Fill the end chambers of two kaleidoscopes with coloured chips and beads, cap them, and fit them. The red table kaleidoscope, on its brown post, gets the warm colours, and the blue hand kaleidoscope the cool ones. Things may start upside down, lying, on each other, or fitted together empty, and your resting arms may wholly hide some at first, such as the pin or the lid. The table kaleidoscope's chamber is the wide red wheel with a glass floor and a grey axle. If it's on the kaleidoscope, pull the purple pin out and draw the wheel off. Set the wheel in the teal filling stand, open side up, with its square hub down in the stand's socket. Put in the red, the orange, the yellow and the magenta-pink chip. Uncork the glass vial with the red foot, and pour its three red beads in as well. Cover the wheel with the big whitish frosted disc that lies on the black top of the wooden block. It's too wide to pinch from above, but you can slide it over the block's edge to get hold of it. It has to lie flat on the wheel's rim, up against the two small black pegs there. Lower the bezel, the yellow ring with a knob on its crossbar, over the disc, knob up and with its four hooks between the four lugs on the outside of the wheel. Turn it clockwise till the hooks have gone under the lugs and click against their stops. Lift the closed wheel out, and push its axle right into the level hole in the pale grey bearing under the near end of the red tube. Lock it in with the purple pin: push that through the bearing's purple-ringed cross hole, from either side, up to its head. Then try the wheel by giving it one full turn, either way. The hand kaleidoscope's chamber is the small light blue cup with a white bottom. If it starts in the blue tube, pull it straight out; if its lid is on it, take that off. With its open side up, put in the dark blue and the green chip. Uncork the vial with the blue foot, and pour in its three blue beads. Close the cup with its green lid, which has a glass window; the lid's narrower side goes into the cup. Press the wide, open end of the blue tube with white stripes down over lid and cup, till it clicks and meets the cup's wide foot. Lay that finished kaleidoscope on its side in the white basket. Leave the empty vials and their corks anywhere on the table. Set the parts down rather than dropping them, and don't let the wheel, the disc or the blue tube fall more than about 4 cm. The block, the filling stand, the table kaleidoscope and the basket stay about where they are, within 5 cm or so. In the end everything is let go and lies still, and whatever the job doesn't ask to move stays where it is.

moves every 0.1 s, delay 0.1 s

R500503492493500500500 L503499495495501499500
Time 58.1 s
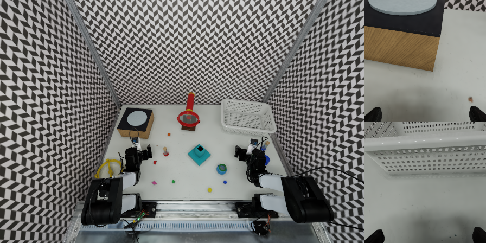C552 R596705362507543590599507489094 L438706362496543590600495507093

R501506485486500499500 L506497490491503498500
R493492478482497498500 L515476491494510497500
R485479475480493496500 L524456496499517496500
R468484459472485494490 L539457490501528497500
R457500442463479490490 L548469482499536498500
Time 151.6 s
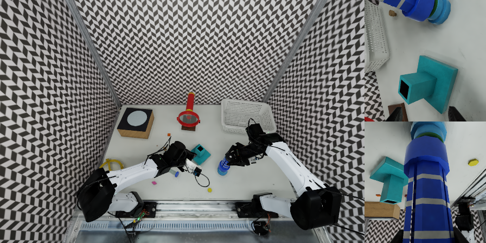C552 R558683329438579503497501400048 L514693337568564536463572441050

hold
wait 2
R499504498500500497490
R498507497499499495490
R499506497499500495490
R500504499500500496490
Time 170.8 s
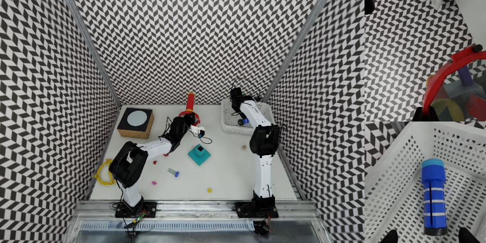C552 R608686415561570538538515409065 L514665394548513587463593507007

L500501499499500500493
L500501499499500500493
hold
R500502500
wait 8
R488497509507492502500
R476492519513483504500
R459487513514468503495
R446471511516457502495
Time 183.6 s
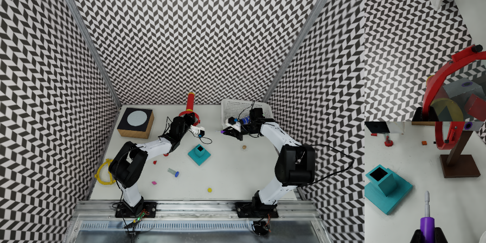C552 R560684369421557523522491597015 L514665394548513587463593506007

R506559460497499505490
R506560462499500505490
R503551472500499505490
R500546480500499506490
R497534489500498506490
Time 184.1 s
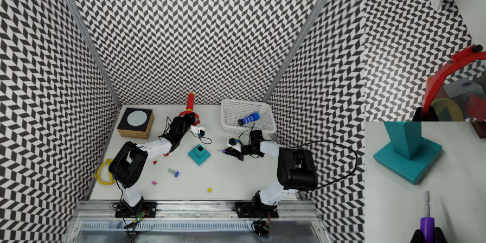C552 R564709354422560521524498597015 L514665394548513587463593506007

R495526491499498507490
R495510494500498507490
R494501495500498507490
R495498493498498507490
R494498490496498507490
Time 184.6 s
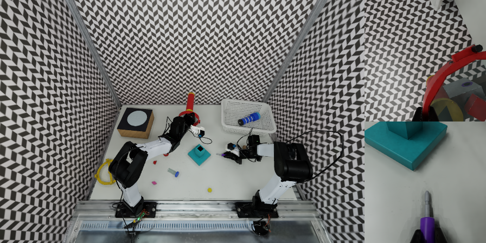C552 R565718355423559522524495597014 L514665394548513587463593506007

R494498489495498507490
R494498489495499507490
R494498489495499507490
R494498490496499506490
R495498492496499505490
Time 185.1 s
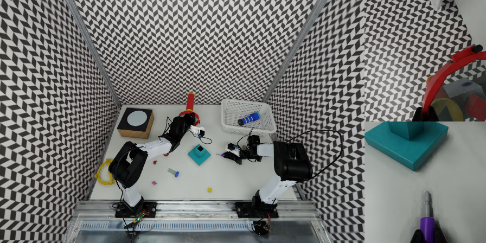C552 R564718353421557521524498597014 L514665394548513587463593506007

R497498495498499504490
R498498498
R499498500
R500498501
R500498502
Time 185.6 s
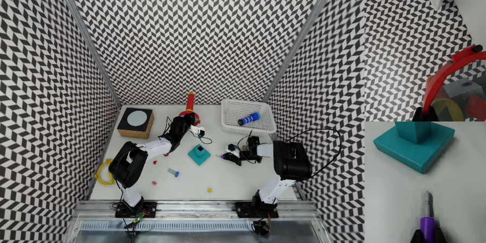C552 R563718351419555518523501597014 L514665394548513587463593506007

R500499502
hold
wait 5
R500499501501500499524 L500500498
R500499501500500499524 L500500495
R500499500500500499519 L500500493499501500493
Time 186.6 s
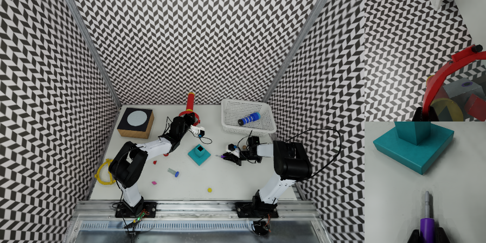C552 R563717352418555519523500597028 L514665394548513587463593506007

L499499491
L499499491
L499500490
R505496495497500500500 L499500493
R509493489494500500500 L499499495
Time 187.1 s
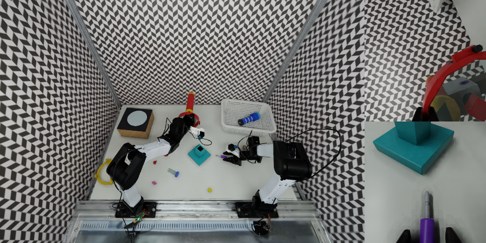C552 R563717351418555518523501597038 L514665391549514586463593506007

R516488490496500500500 L500499497
R521483494500500500500 L500500498
R520484497 L500500498
R517486497503498500500 L500500498
R510489497502498500500 L500500498
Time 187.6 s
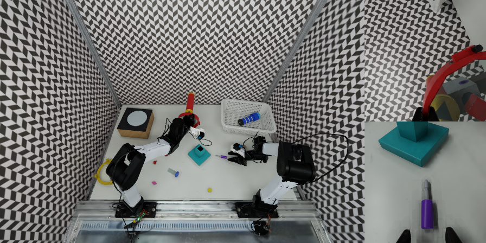C552 R571713350419556519525502597038 L514665391548514586463593506007

R506492497
R503493498
R502494499
R502495500
R501495501
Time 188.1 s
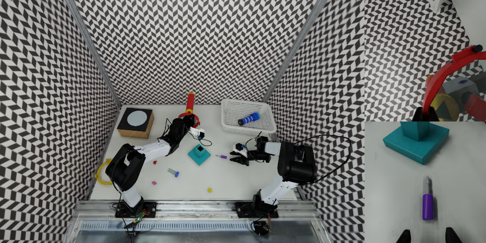C552 R572712349419556518523502597038 L514665390548514586463593506007

R501495501
R501495501
R501496501
R501498501
hold
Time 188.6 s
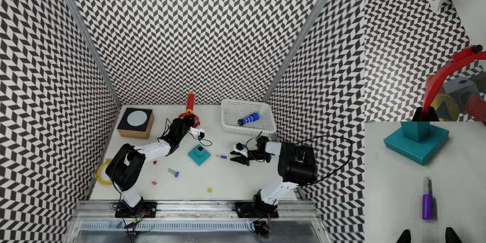C552 R572711349419556519523501597038 L514665390548514586463593506007

hold
hold
hold
R499492505509500496500 L499499495
R498484509518499492500 L498499491
R494468509530500488500 L497499487
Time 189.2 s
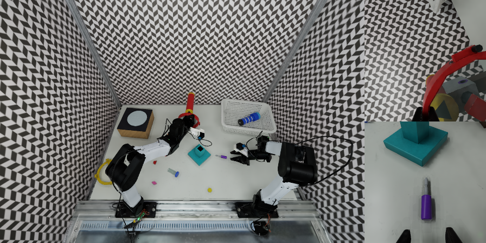C552 R572710350419555521523497597038 L513665390548514586463593506007

R491459507536500484500 L497499486
R489455505538501483500 L497499486
R490453508539503483500 L497499487
R492460508534504485500 L494503485499497501493
R493464508531505487500 L491507484498495502493
